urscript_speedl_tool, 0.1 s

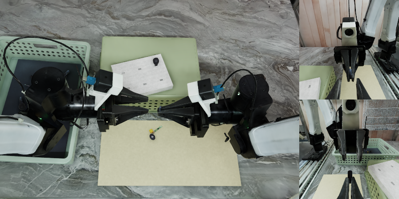R 63 557 241, -100 2 -2, -2 5 100, 5. L 15 530 244, 100 1 2, 2 -1 -100, 25. Camera 712, 5 90 44, 100 -6 0

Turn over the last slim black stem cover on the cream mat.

speedl(in_tool([-0.003, 0.004, 0.002, -0.01, 0.02, 0.03]), a=5) # right
rq_move(251) # right
speedl(in_tool([0.000, 0.000, 0.000, 0.00, 0.00, 0.00]), a=5) # left
rq_move(186) # left
